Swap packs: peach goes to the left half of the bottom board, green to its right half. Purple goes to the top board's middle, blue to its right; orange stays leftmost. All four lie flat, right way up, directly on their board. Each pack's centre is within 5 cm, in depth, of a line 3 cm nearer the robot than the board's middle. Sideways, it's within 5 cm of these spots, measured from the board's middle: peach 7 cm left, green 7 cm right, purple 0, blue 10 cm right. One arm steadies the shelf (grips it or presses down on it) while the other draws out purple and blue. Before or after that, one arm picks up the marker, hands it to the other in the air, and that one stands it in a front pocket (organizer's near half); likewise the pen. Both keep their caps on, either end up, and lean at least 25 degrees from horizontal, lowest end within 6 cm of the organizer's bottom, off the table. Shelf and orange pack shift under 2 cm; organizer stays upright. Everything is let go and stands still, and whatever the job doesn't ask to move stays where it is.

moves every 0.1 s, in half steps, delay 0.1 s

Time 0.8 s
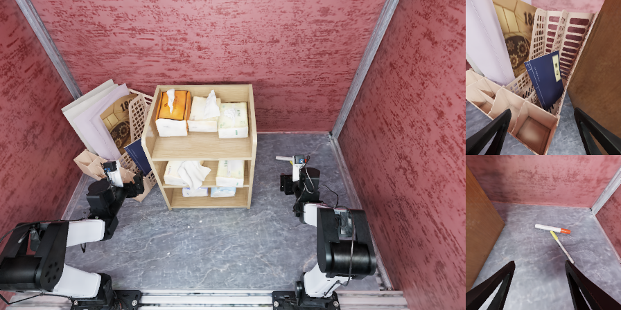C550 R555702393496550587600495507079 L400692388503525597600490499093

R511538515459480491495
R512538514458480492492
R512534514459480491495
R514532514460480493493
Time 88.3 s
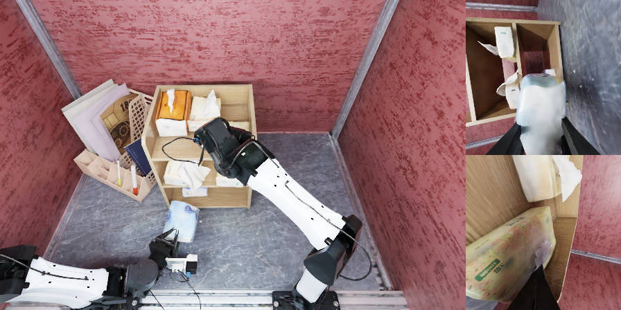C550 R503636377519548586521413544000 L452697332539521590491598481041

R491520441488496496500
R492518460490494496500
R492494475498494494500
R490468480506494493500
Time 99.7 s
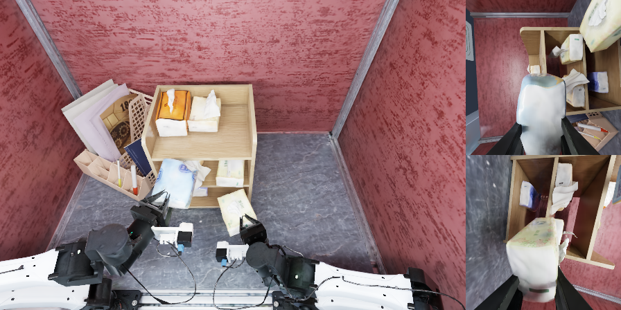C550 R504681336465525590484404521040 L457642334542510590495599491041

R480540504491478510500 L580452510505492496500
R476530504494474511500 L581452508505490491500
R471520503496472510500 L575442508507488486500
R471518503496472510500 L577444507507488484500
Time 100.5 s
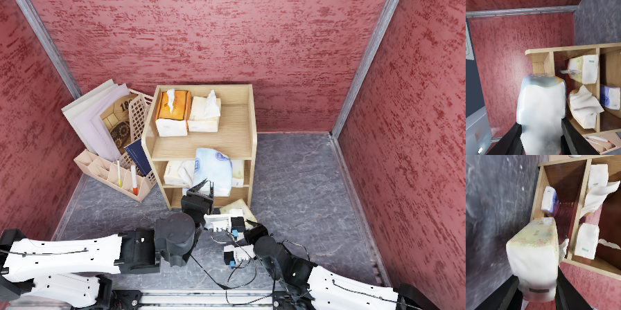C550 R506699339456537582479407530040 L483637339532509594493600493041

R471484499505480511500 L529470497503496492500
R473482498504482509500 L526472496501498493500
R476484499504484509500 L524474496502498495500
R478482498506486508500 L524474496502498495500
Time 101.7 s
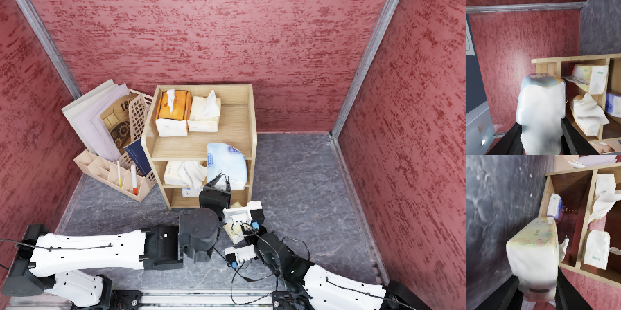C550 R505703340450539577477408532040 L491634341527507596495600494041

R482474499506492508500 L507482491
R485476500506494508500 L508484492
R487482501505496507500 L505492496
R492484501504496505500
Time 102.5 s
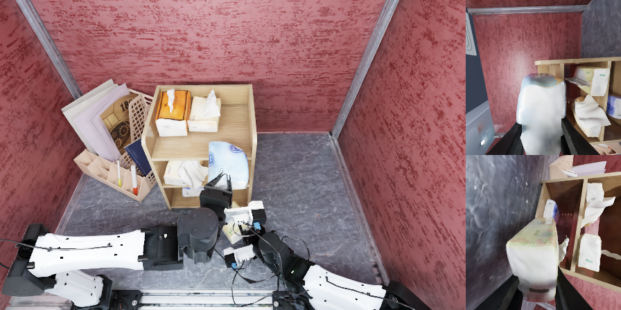C550 R502701339445536576479407529040 L492632340528506596497600495041

R501496502
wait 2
L500500526498498501500
L500500552498496501500
L502502577496496500500
L501504591494498502500
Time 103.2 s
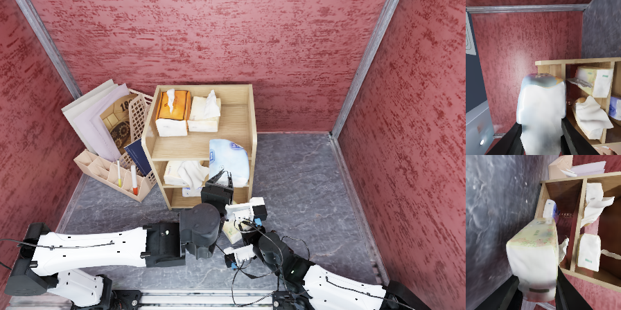C550 R502701339445535576479406529040 L493631344527506596497600495041

L507508575494506502500
L513510557494512502500
L519512540494518502500
L520512533496520502500
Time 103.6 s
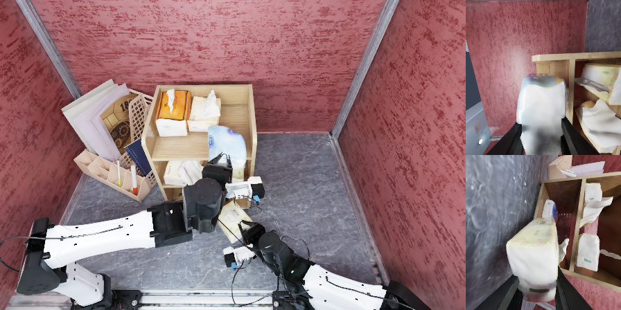C550 R502700340445535576479406528040 L492632356525508597497600493041

L519510531498520501500
L519510529498518501500
L519512531498518501500
L519514531500518500500
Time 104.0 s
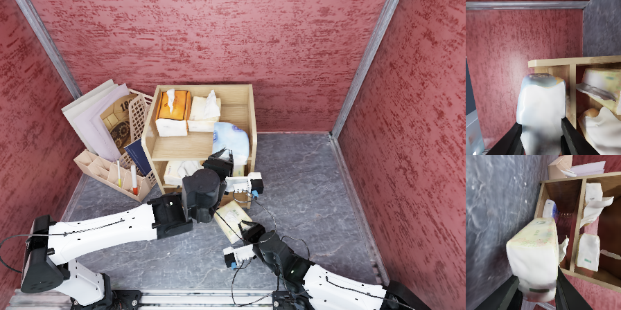C550 R502701340445535576479406529040 L494634361532510594495600492041

L515520531499514498500
L510524528501510497500
L508534514501508497500
L506546504
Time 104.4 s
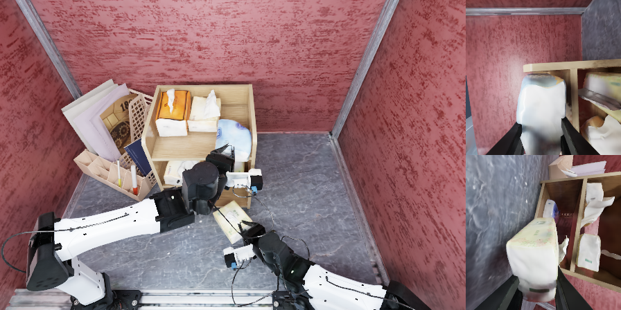C550 R502701339445536576479407529040 L496636366537509592496600492041

L504538500
L503522501
L501506502
L500504500
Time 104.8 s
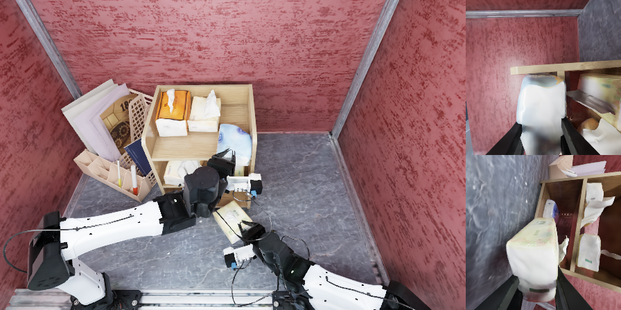C550 R502701339445536576479407529040 L496640366538510592495599491041

L498506501500500500540
L498506501498500501540
L496506502499500503532
L496510502497500503510
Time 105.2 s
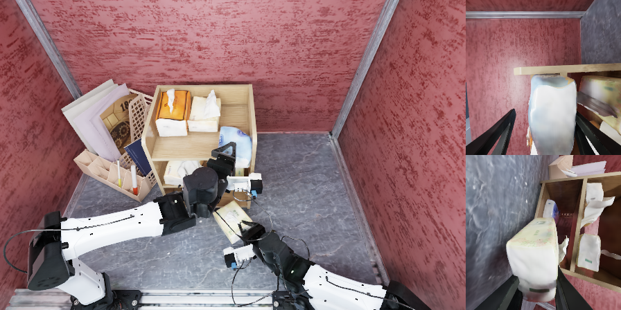C550 R502701339445536576479407529040 L497639366539508592497600493082

L496510502498500505505
L498510501
L497510499
L497510499
L499508481
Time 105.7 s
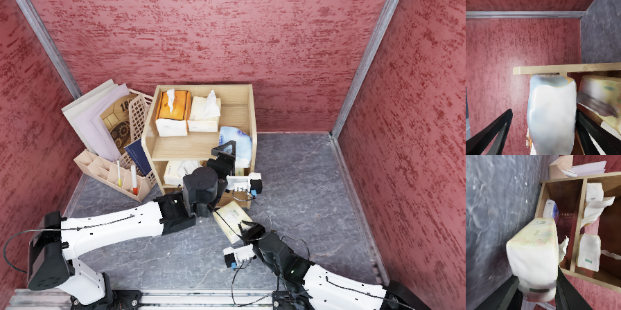C550 R502701339445536576479407529040 L496640366539508592496600492089

L499504466
L498500449
L497492436
L494486438
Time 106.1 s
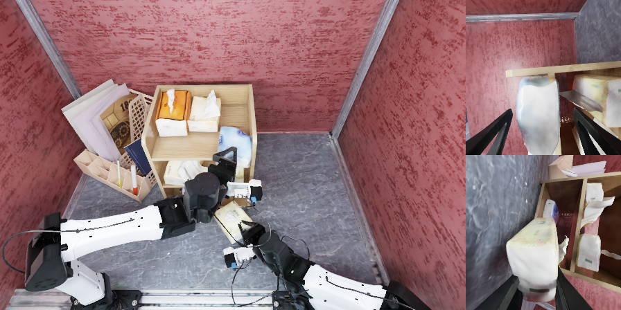C550 R502701339445536576479407529040 L497643362540511591493599491089

L491486446501496493500
L489488468500494494500
L489488483500494494500
L482486494500494494494
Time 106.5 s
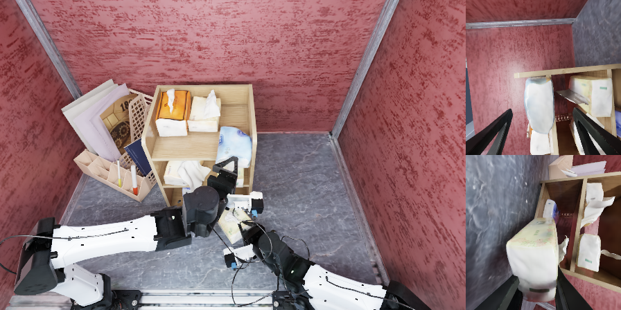C550 R502701339445536576479407529040 L497643355540511591492599492089

L477482497500494494494
L479482496500496494488
L485484495500496494488
L490490496500498494488
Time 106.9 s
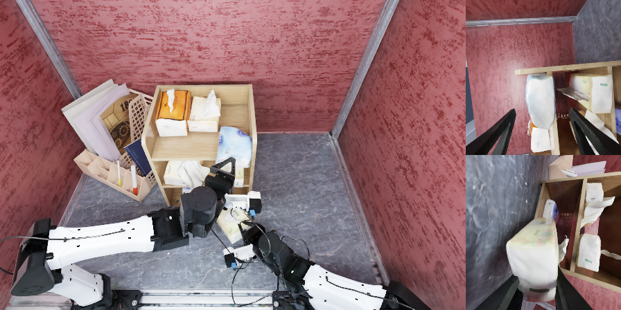C550 R502701339445536576479407529040 L495642354540510591493599492074

L492494497500498494488
L496492512500498494488
L500488532500498494488
L505486548501498493488
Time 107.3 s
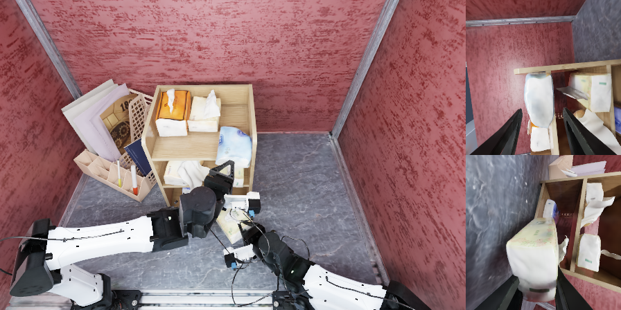C550 R502701339445536576479407529040 L495643355539511591492599492058

L513484557501500493488
L525486557501502493488
L529488555502504495488
L527492554500504496488
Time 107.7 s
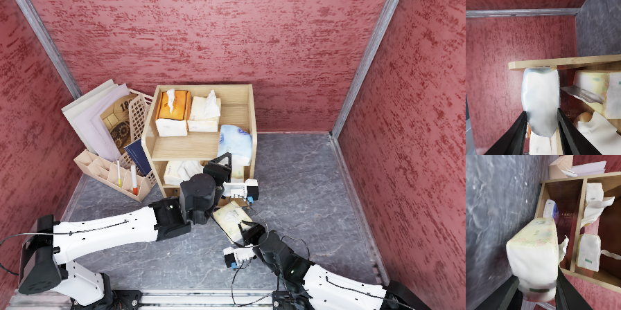C550 R502701339445536576479407529040 L494642364537511592493599491042

L528488551502506495488
L527490534501506497488
L525490524503506497494
L523490519502506495494
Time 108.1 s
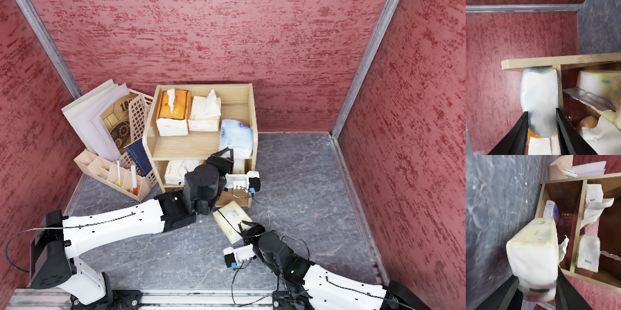C550 R502701339445536576479407529040 L495642369536511593493599490039

L520490518502506495494
L516484491502506495504
L509476464502506495500
L498470438502506495500
L485464417502506495500
L479458411502504495500
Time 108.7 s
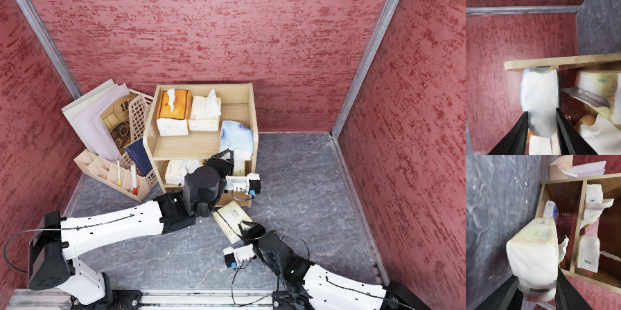C550 R502701339445536576479407529040 L495642365537512592492599490039

L456458425503502492500
L436462440502498490500
L424470453501496491500
L421468461501496491500
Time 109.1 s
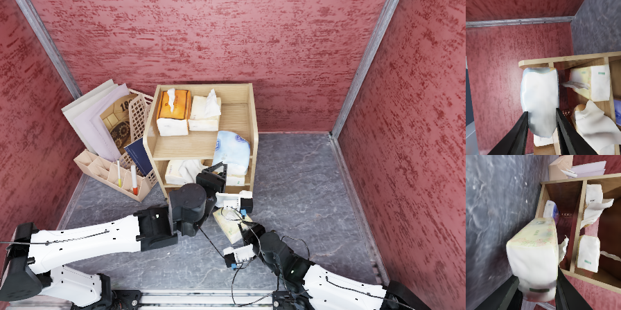C550 R502701339445536576479407529040 L489639353541513590490599491039

L418472464500498489500
L421480466501500491500
L424482468501500493500
L434482471501500493500
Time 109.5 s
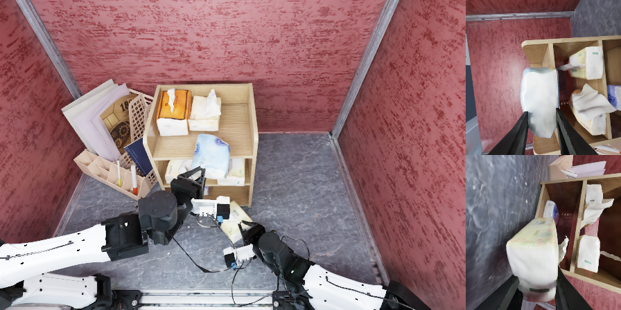C550 R502701339445536576479407529040 L475637347540512591491599490039

L446484475500502494500
L457486479500502494500
L469488483500502494500
L477490486500502494500
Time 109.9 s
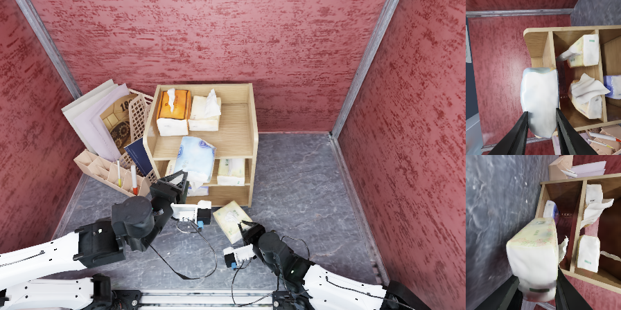C550 R502701339445536576479407529040 L465636344540512591492599491039

L482492488500502494500
L485490489500502494500
L485486489501502493500
L487484488501502491500
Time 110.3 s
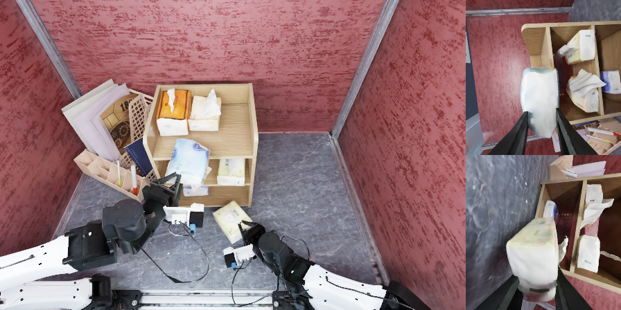C550 R502701339445536576479407529040 L461636343540513591491599490039

L487484488501502491500
L487486490501502491500
L494486492501502491500
L500486494501502491500
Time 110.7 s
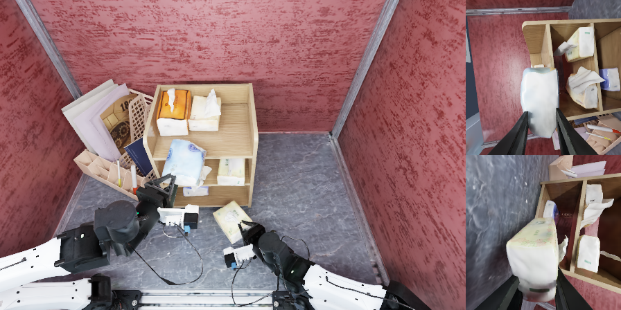C550 R502701339445536576479407529040 L459636342540513591491599490039

L504486494501502491500
L505486496501502491500
L505484496501502491500
L505484496501502491500
L503484497501502491500
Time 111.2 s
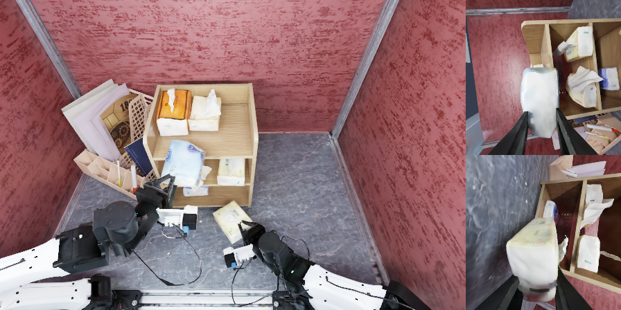C550 R502701339445536576479407529040 L458636341541513590491599490039

L503484497501502493500
L502484499501500493500
L500486500502500495500
L500486500502500495500
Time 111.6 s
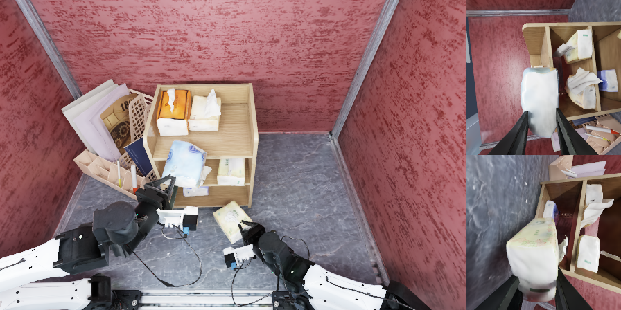C550 R502701339445536576479407529040 L459636341542513590492599489039

L500486500
L498490501
L498492501
L498492501
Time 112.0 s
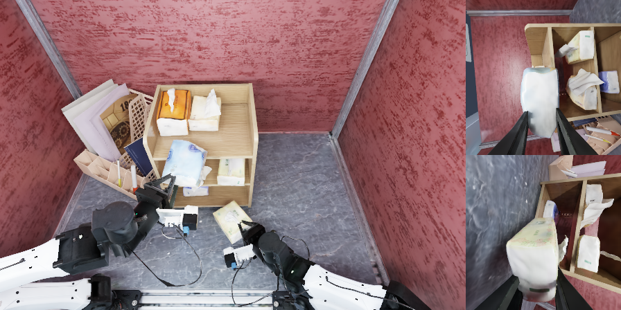C550 R502701339445536576479407529040 L459636341542512590493599490039

L498494501
L498496501
hold
hold
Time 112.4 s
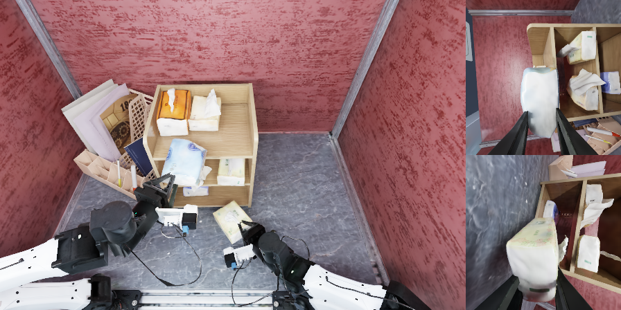C550 R502701339445536576479407529040 L459634341542511590495599490039

hold
L513500516501496502500
L526498531501494502500
L540498544503492501500
L543502552503490501500
L546502553503492501500
L547496550502492499500
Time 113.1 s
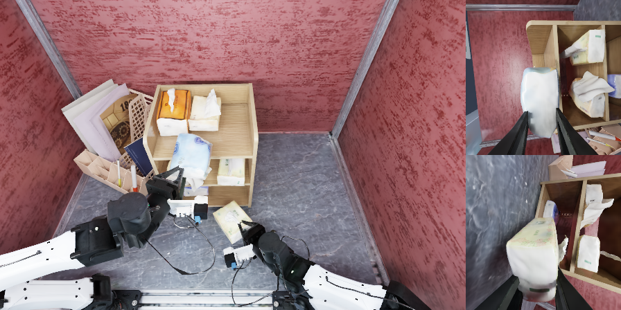C550 R502701339445536576479407529040 L465634347538511592495599490039

L553494545504492498500
L558496541504492498500
L564502534503492501500
L565506532503490501500
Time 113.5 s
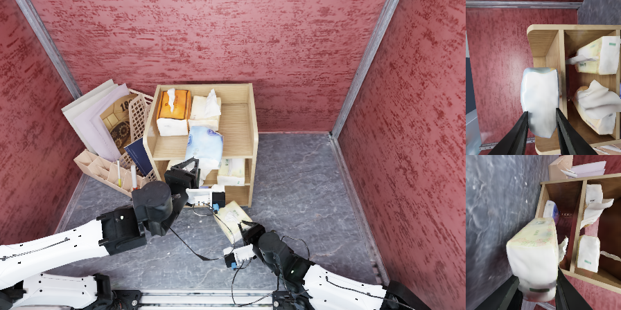C550 R502701339445536576479407529040 L474634353536510593496599491039

L566508525503490501500
L567510522503490501500
L563514522501492502500
L556516525501492502500
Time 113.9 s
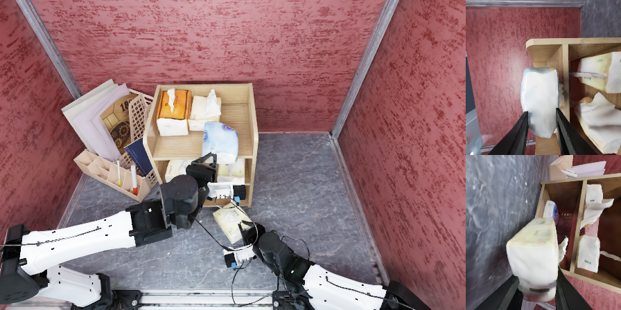C550 R502701339445536576479407529040 L485634358533509594496600491039

L540522529501492502500
L529528529501494502500
L515534522
L508536514
